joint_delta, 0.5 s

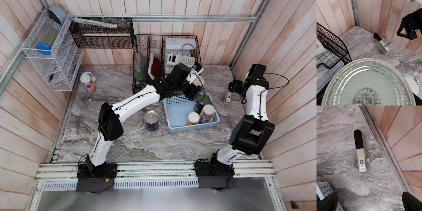R joints -24 89 79 -46 1 0, 363 -470 198, 50 -25 -83, -43 -90 1, 86. L joints -54 123 122 -30 1 0, 356 -197 275, 50 -70 -51, -82 -58 0, 83. Camera -189 0 948, 53 -2 -85, -2 -100 1

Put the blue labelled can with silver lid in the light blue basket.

R500500500500500500501 L500478434559497497485
